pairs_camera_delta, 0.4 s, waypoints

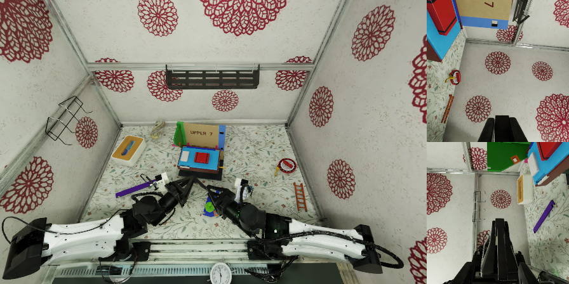R -8 178 642, -72 -46 52, 10 67 73, 40. L -88 147 687, 65 -59 47, -8 -67 -74, 13. Camera 879, 0 -64 -77

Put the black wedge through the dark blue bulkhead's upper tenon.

R: position x=+2 y=-7 z=-5 rotation rx=+0.0 ry=+0.1 rz=+1.8 grip=+1 | L: position x=+0 y=-6 z=-5 rotation rx=-0.6 ry=+0.9 rz=-1.5 grip=-13
